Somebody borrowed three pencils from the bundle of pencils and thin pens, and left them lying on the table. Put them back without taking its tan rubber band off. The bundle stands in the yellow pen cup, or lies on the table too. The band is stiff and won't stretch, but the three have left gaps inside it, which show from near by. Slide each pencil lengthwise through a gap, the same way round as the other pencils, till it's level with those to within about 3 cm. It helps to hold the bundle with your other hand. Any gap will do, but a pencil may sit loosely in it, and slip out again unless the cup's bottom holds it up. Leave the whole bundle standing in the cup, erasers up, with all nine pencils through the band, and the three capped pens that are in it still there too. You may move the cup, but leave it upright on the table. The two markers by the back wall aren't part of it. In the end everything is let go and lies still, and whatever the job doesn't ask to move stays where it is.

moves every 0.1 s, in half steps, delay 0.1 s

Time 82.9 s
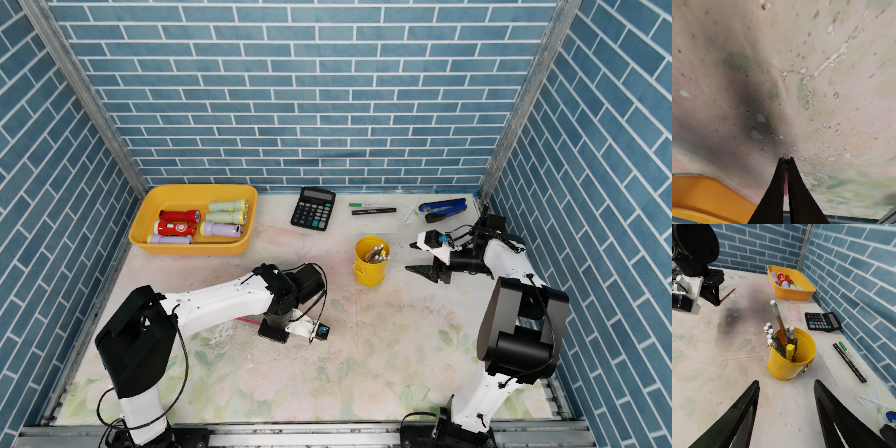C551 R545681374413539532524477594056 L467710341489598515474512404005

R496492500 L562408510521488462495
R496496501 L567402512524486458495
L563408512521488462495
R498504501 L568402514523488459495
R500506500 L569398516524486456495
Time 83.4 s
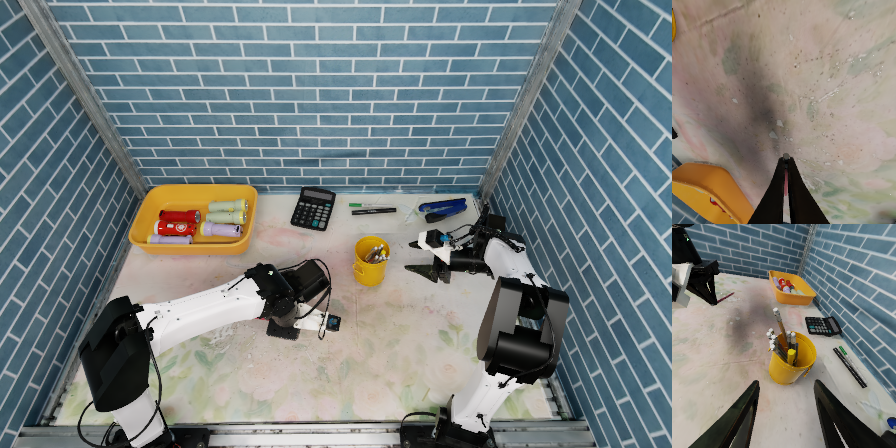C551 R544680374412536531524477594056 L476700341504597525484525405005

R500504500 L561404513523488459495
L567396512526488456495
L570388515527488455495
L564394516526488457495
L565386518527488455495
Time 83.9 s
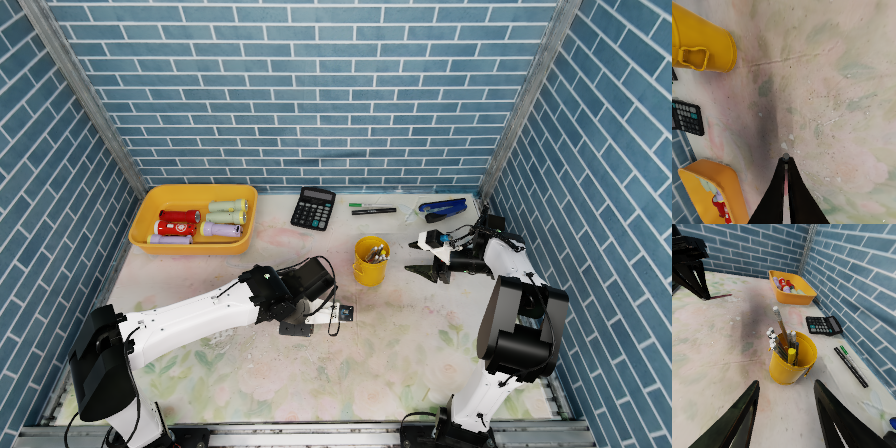C551 R544680374412536531524477594056 L488690341521591535496537407005

L566380519529486452495
L559384520528486457495
L564376520529486454495
L563372518530484452495
L556378517527486455495
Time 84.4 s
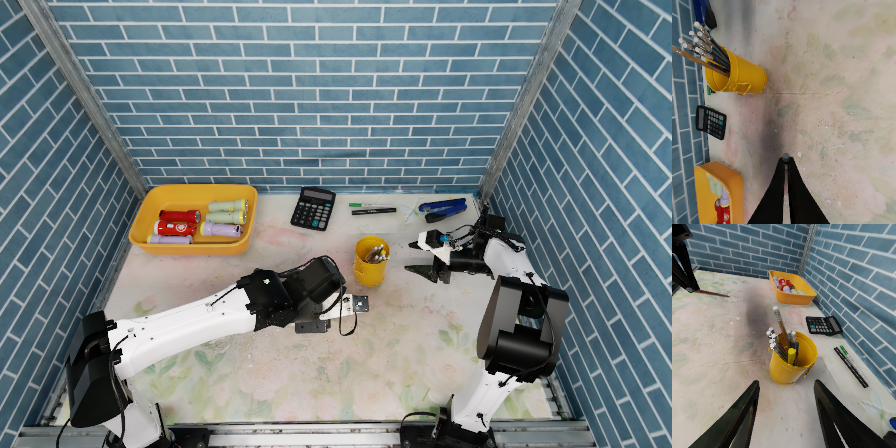C551 R544680374412536531524477594056 L497681342533583545507545411005

L559372518530486450495
L561364519531484447495
L552370518530486452495
L556360517531484447495
L559356518530484445495
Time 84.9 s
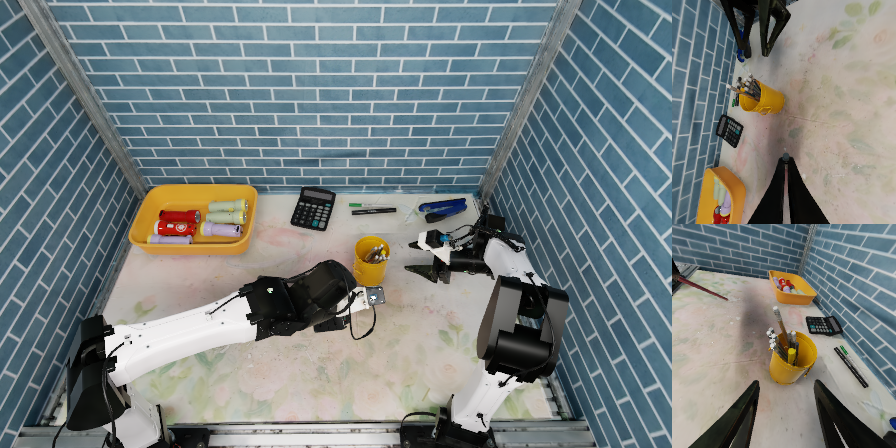C551 R544680374412536531524477594056 L507671342544571555520552417005

L550364517528484450495
L554360517529484448495
L556362517529482448495
L547378516525484454495
L552378516526484451495
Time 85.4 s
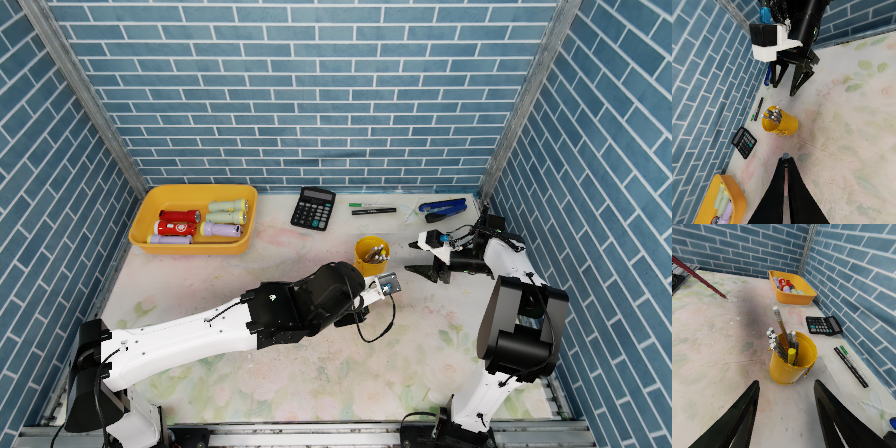C551 R544680374412536531524477594056 L517656343553552566537556426005

L552378516526482451495
L547384516525484454495
L549376515526484451495
L548370518526482447495
L539380517524484452495
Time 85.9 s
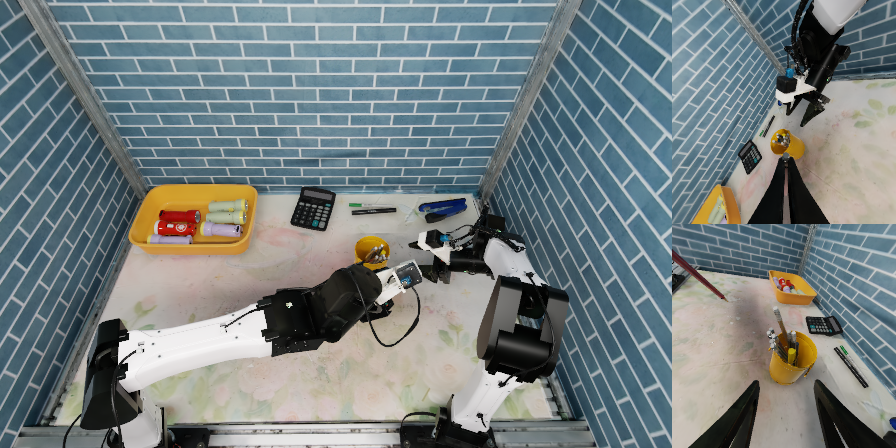C551 R544680374412536531524477594056 L527645344557535575552556435005

L540382521525482447495
L537386524525482447495
L532394522522484453495
L525408527521486455495
L518416529522486457495
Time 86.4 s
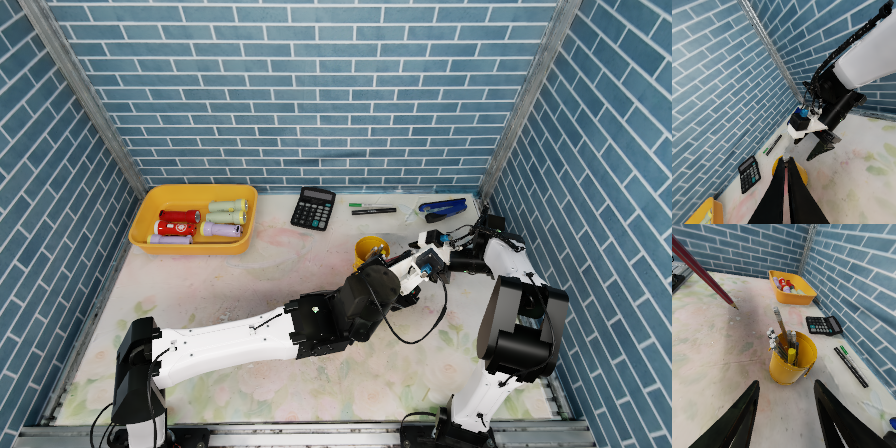C551 R544680374412536531524477594056 L536638348556516581567550445005

L514420531521488460495
L504434526517490467495
L493440520514492475495
L484444519513494478495
L482454520510494481495
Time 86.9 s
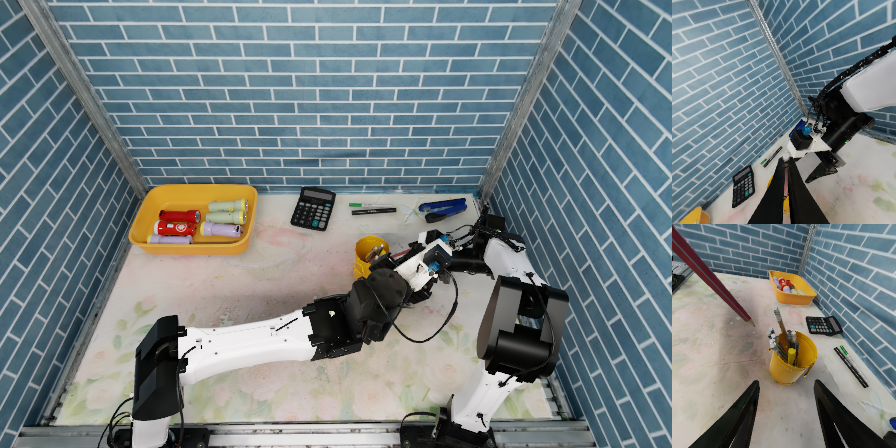C551 R544680374412536531524477594056 L540635350555505584574545449005

L483468522509494486495
L484474519508496488495
L485474517508496488495
L488472513506496489495
L488466509506496489495
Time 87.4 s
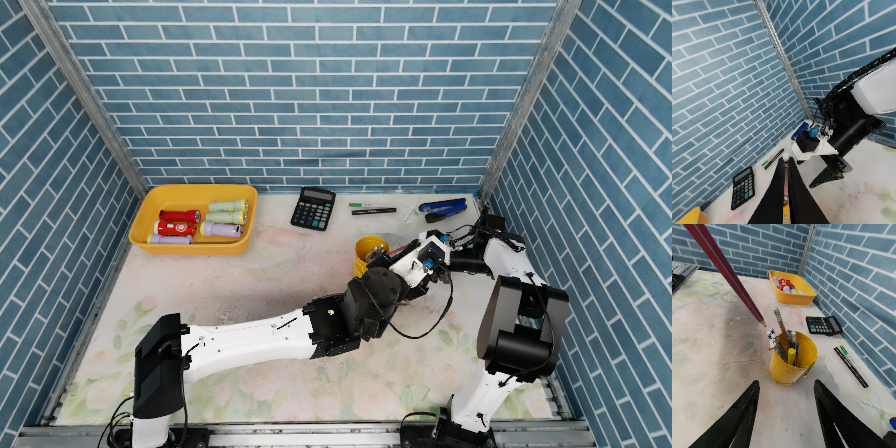C551 R544680374412536531524477594056 L539637353553503585575544451005

L490464508507498491495
L490466508507498491495
L490466506505498491495
L491470506505498491495
L493476503504498494495
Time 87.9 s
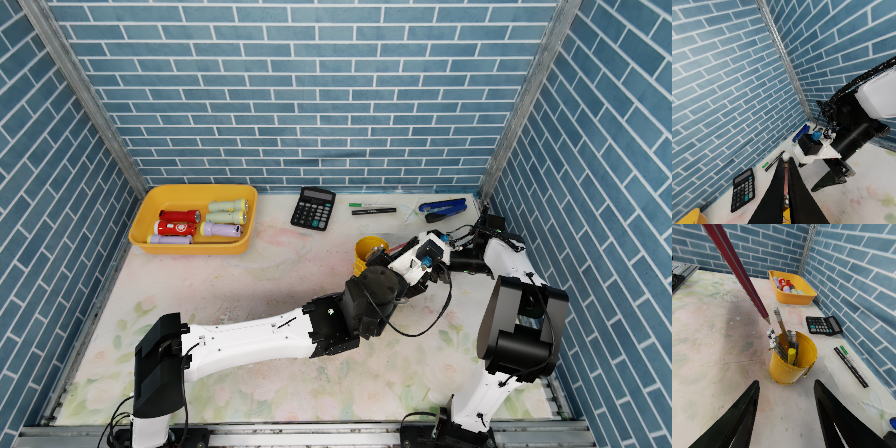C551 R544680374412536531524477594056 L538635354553500585577543452005

L494478502
L496484500
L496486500
L496488500
L496488500
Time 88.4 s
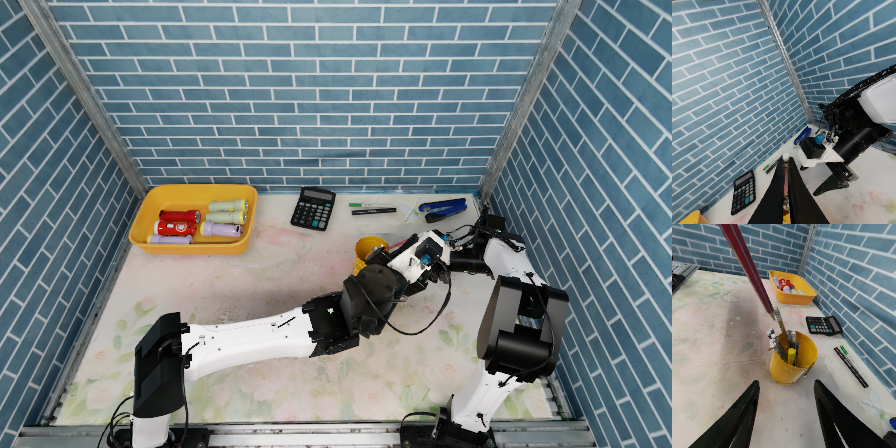C551 R544680374412536531524477594056 L538634354553499585577542453005

L497488499
L497488499
L497488499
L497490499
L497492499
L497494499
L497494499
L497494499
L497494499
L497496499
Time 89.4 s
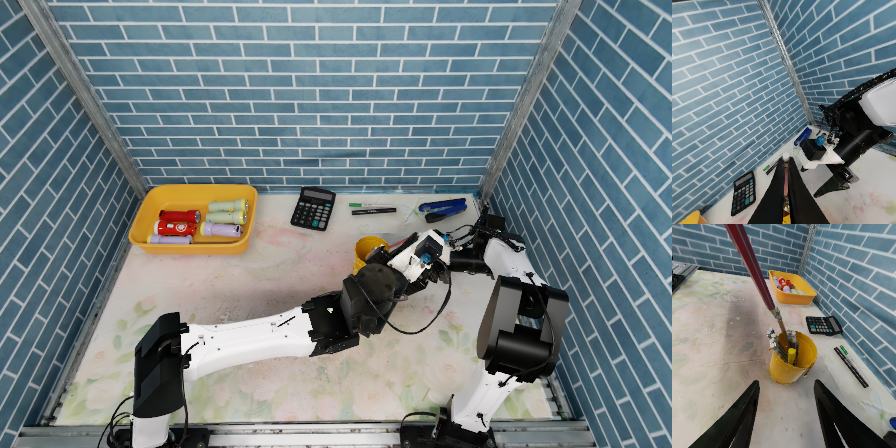C551 R544681374412536531524477594056 L538633354553498585578542453005

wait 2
L500504500
L500504500
L500504500
L492498501499500496495
L482490503496500491495
L480498508497500493495
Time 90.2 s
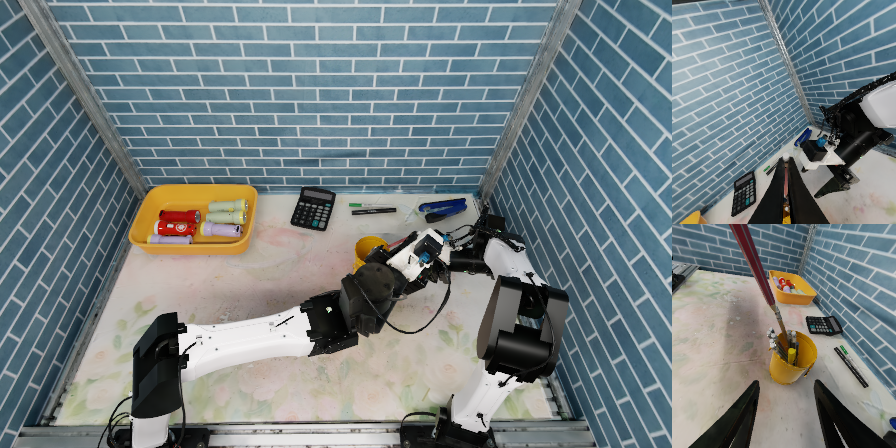C551 R544681374412536531524477594056 L537631354552497585578541453005

L483514511496500495495
L491534514
L501546513
L504554511
L507552512
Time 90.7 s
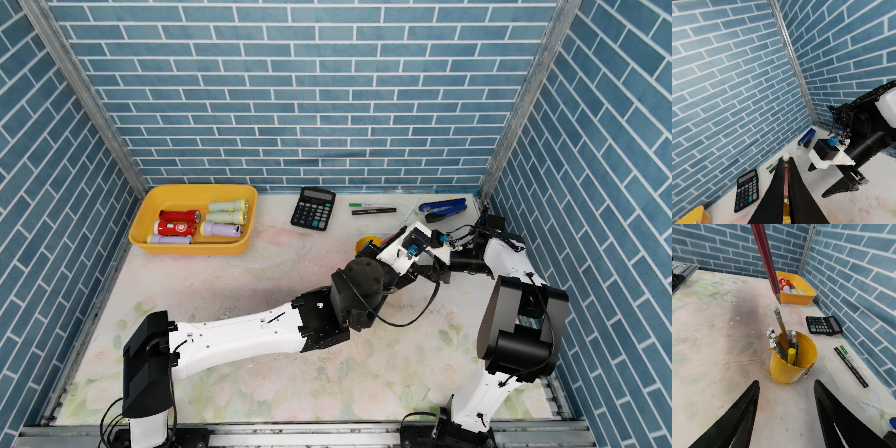C551 R544681374412536531524477594056 L533632357551497586580540454005

L510560513497504499495
L512568515
L512572515
L510574515496504501495
L512576515496504501495
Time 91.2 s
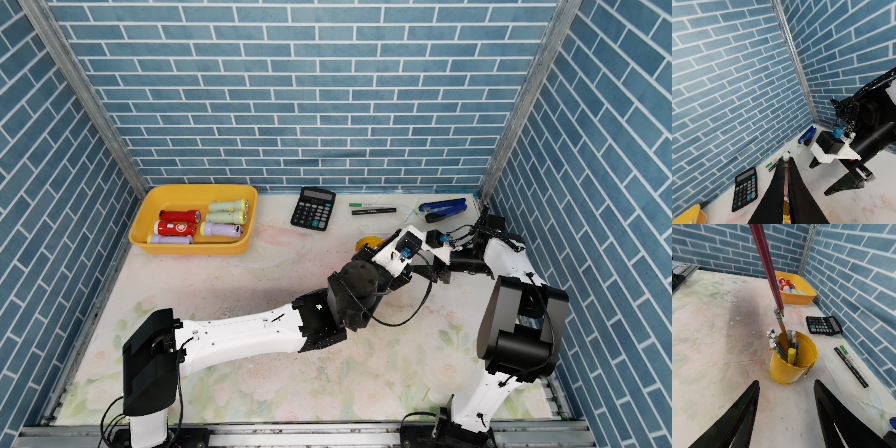C551 R544681374412536531524477594056 L532637359550497586580539455005

L513578516496506501495
L513580516496506501495
L514584518495506504495
L514586520495504504495
L514588520494504502495
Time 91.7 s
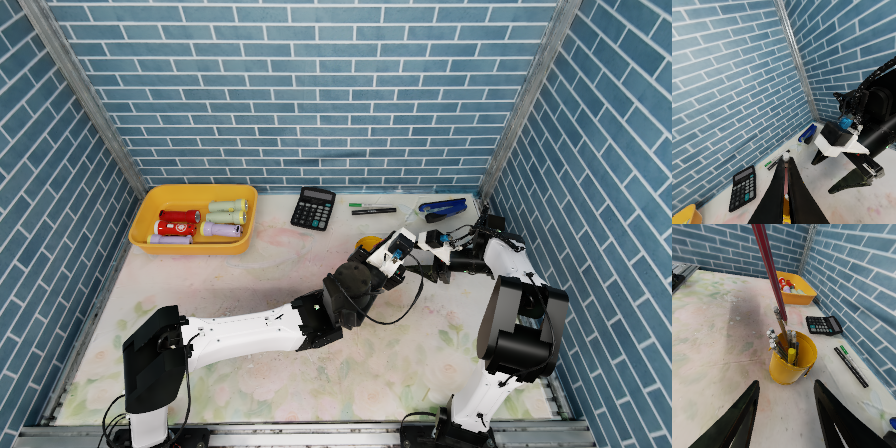C551 R544681374412536531524477594056 L530643362551496586580538454005

L512588519495504504495
L511586517495504504495
L511580513495504504495
L514568508495504504495
L514568508496504506495
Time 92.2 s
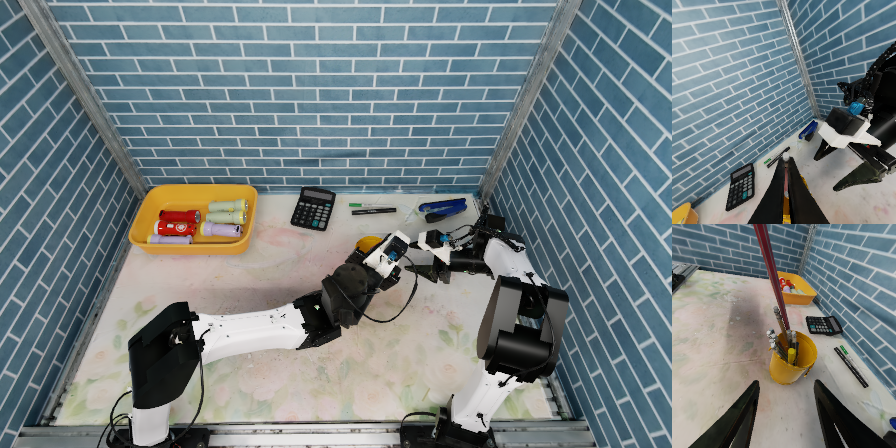C551 R544681374412536531524477594056 L529648365551497586581538454005

L514568508496504506495
L512574508495504509495
L511580511495504509495
L512578508495504509495
L513570506495502509495
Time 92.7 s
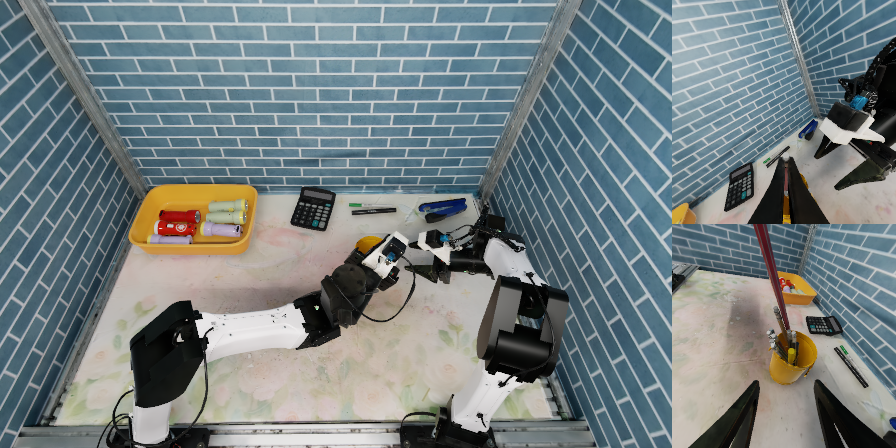C551 R544681374412536531524477594056 L529651366551497586580538454005

L514564503497502510495
L513560501497504510495
L513558501497504508495
L513560501497504508495
L511554502497502508495
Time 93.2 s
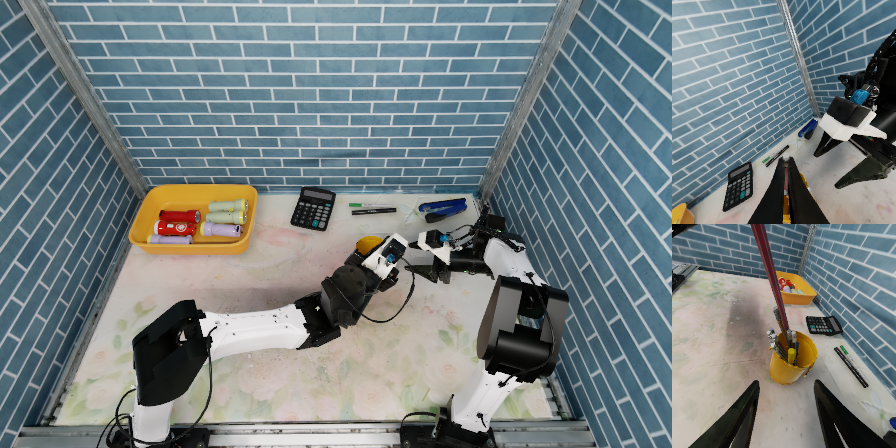C551 R544681374412536531524477594056 L529654367551498586580538454005

L508538499497502508495
L506518498
L503500497
L501498497
hold
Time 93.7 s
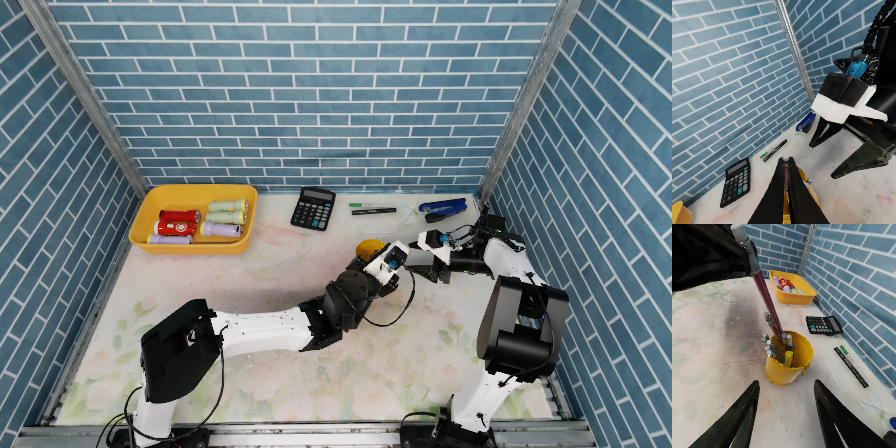C551 R544681374412536531524477594056 L530659367552500586578540453005

hold
L500472489500498500495
L501444480501498497495
L499434481
L501420476502496495495
L498412477503496492495
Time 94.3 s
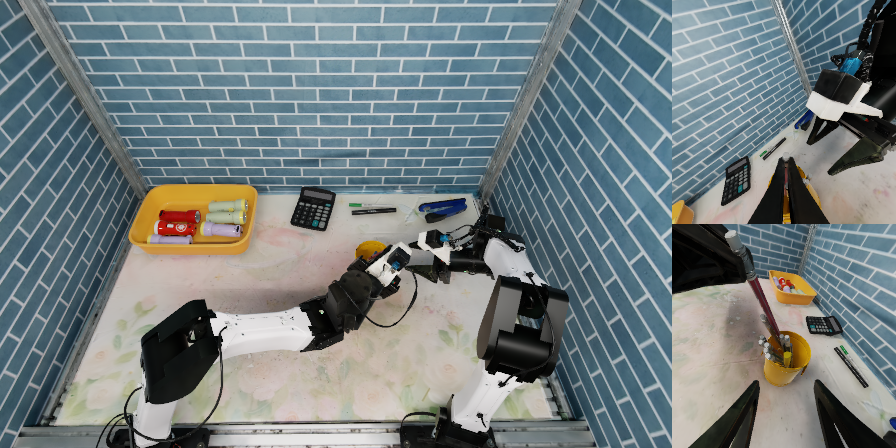C551 R544681374412536531524477594056 L532659365552504585576542451005

L494408479505496490495
L491410482505496490495
L491412482505494490495
L493414481503494492495
L493414481503494492495
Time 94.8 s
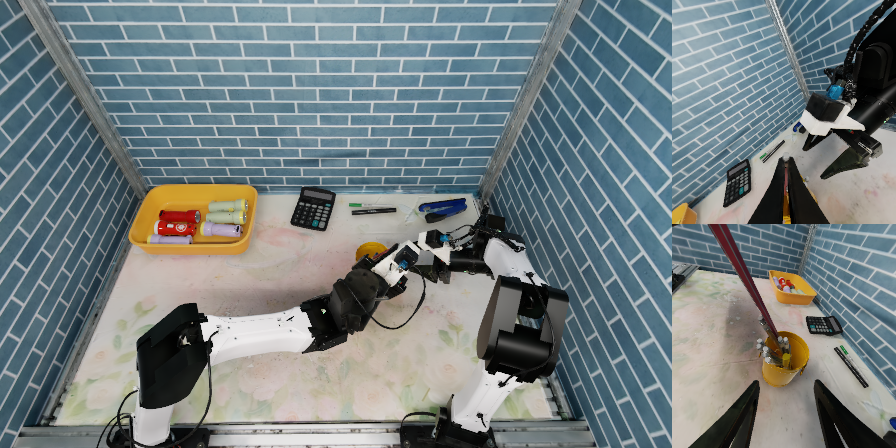C551 R544681374412536531524477594056 L534653362553504585576543451005

L500430483501492497495
L506446483500492500495
L510448481500492500495
L510454481499492503495
L511454483499492503495
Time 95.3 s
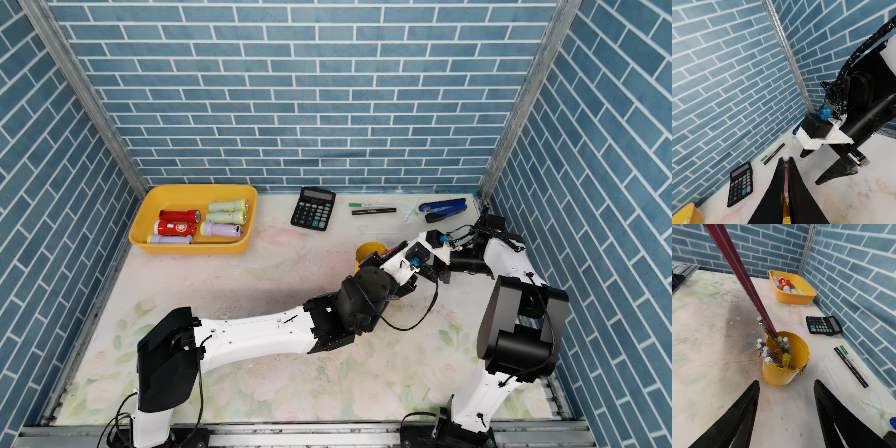C551 R544681374412536531524477594056 L537645359552504585576543452005

L513456484499492503495
L517458483498492501495
L519458484498492501495
L510478492498492501495
L501496502499494503495
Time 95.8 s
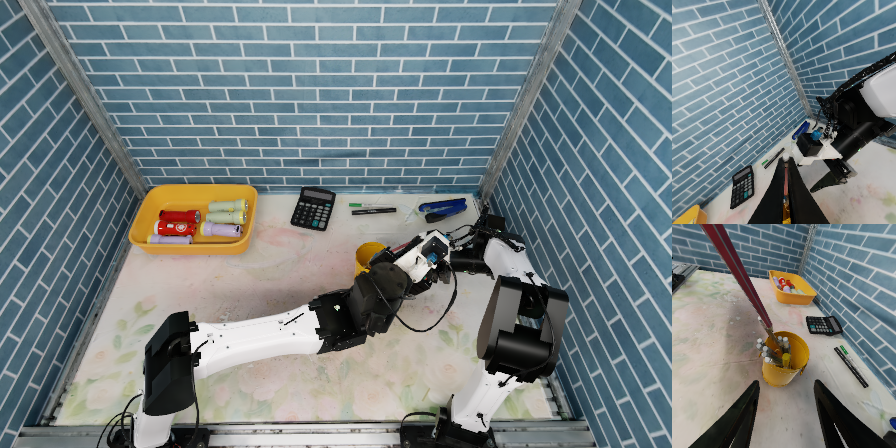C551 R544681374412536531524477594056 L541636355552504586576543452005

L494512511499494503495
L492510512501494502495
L495508509
L496506506
L497502508
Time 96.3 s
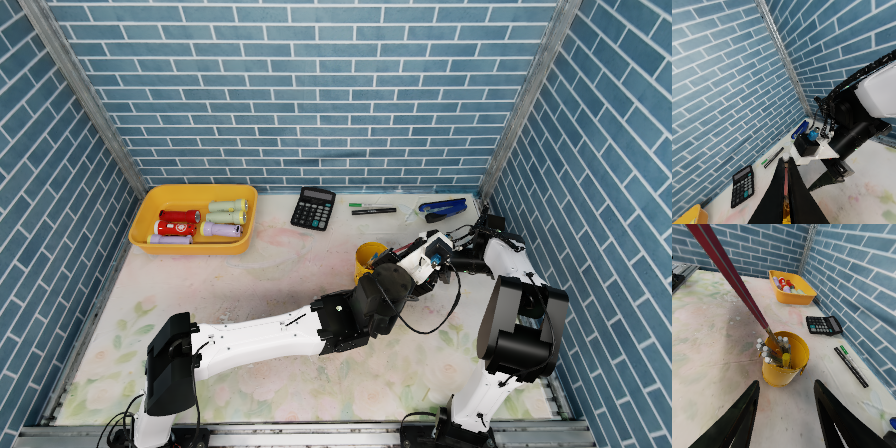C551 R544681374412536531524477594056 L541638354552505586576544452005

L496502506
L496502506
L494500507
L496498506
L496498506
L497498503
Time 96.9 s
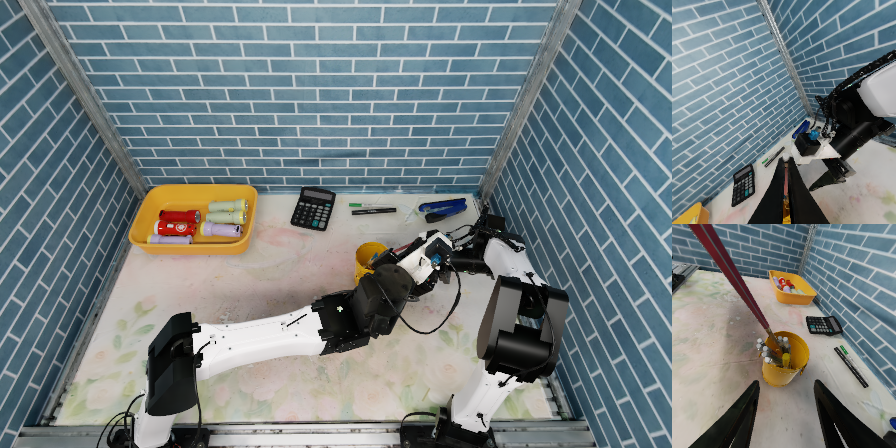C551 R544681374412536531524477594056 L541638355550505586576544453005

L499498503
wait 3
L498506505497500499495
L497514508
L497522510496500500495
L499526509
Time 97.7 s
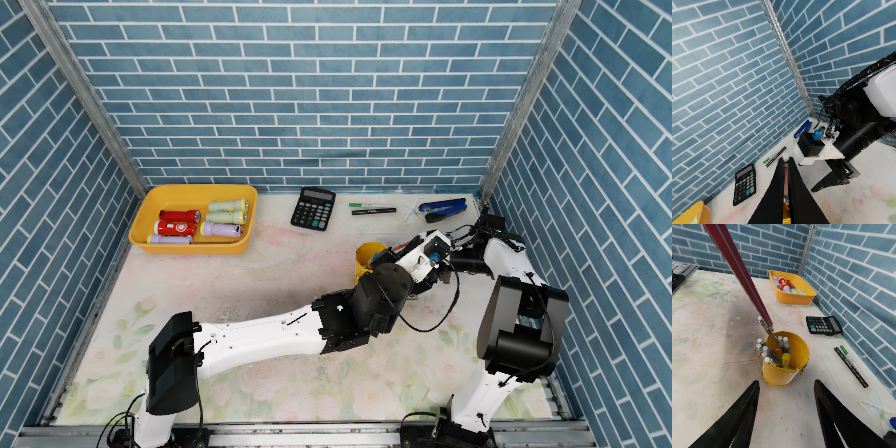C551 R544681374412536531524477594056 L540639356549505587577545454005

L501526508495500498495
L500526506495500498495
L500526506494500496495
L500524506494502496495
L500518506494502496495
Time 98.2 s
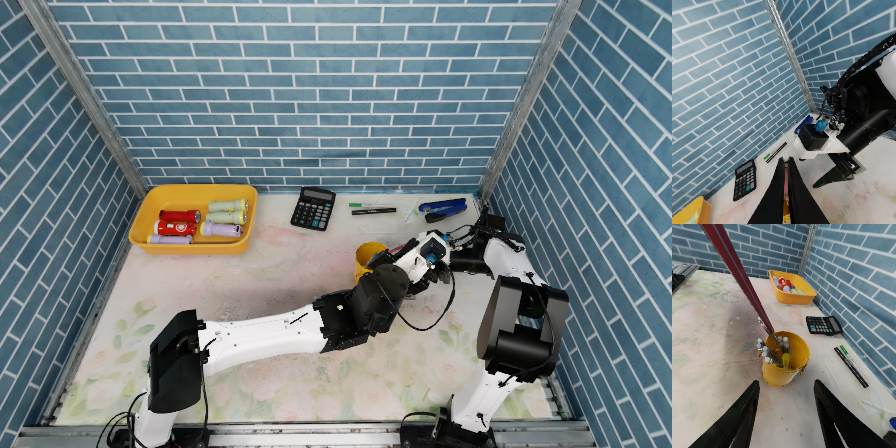C551 R544681374412536531524477594056 L539644358547507588577545455005

L502516506494502496495
L501518504494502496495
L503520503495502498495
L504518500
L504512500
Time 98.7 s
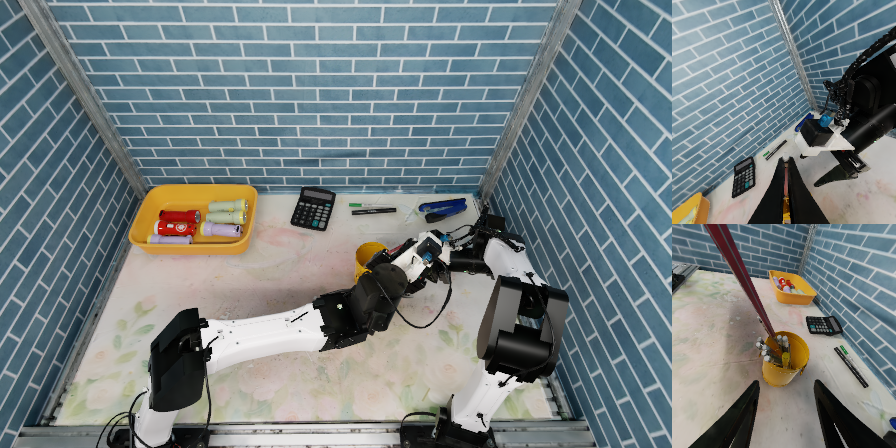C551 R544681374412536531524477594056 L539646360546508588578544455005

L506508498
L505506496
L505506496
L503506497
L503506497
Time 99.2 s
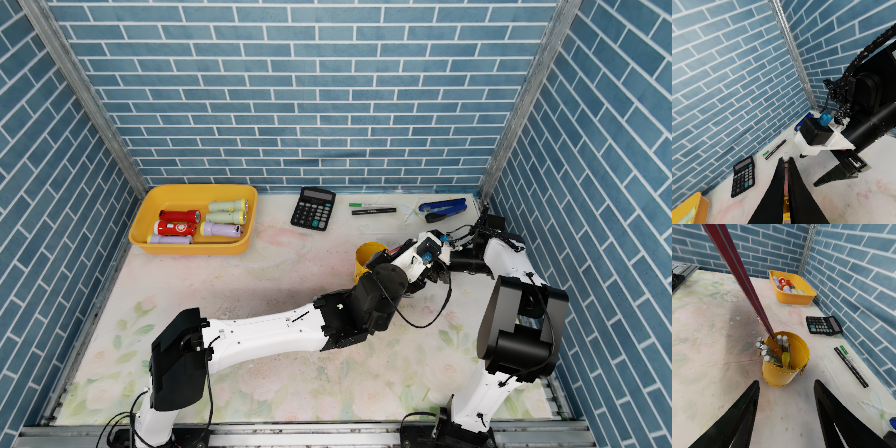C551 R544681374412536531524477594056 L539647360547509588578543455005

L503504497
hold
hold
hold
hold
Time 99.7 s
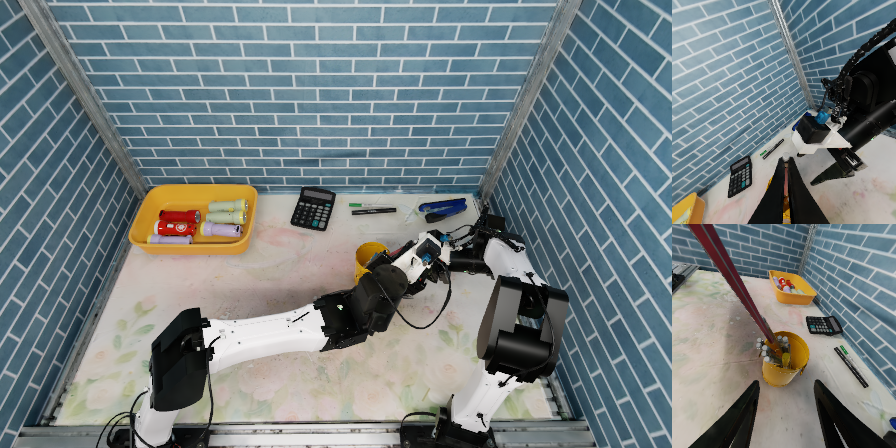C551 R544681374412536531524477594056 L539647360547509588578542453005

hold
L499502503501500497495
L498506505
L497514508
L494516513
L492520514501500497495
L494520513
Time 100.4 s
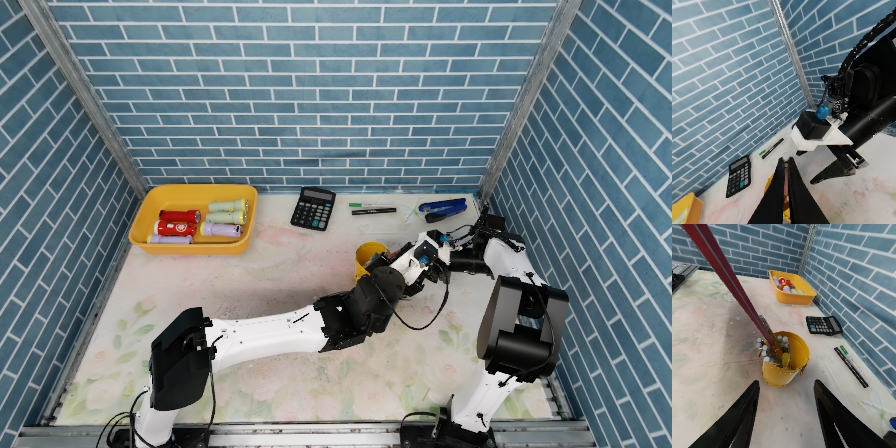C551 R544681374412536531524477594056 L538651361548509587578542453005

L494522511
L495518510
L495520510
L495518510
L495516509
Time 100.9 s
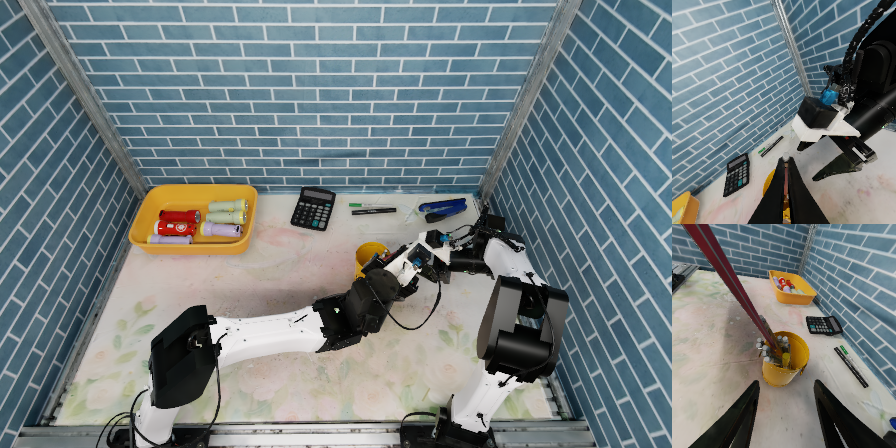C551 R544681374412536531524477594056 L537655363548509587578541453005

L495516509
L497514508500500500495
L497514508
L496512506
L498510505
